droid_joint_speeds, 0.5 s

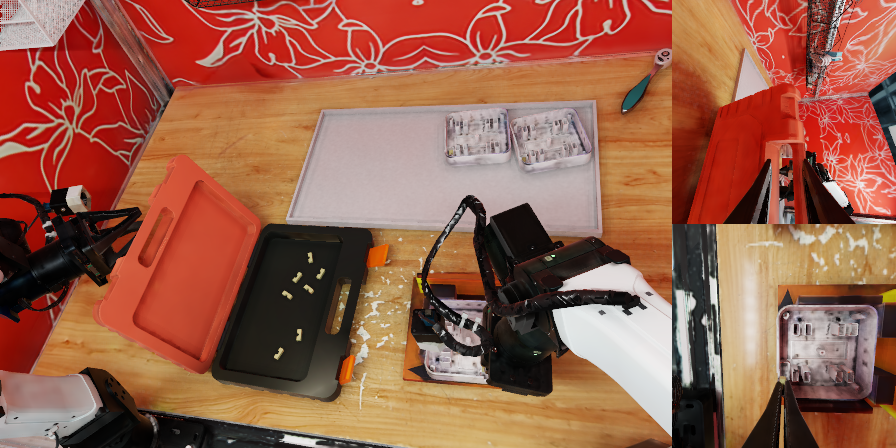R joints 29 66 34 -49 -18 -61, 142 -169 58, -2 34 -94, 100 1 -1, 5. L joints 44 70 36 -44 82 -3, 250 309 195, 70 -70 -13, -1 -19 98, 32. Camera -92 -191 705, 53 32 -79, 19 -95 -26

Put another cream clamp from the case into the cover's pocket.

[0.00, 0.01, -0.04, 0.05, 0.00, 0.00, 1.00, 0.00, 0.00, 0.00, 0.00, 0.00, 0.00, 0.65]
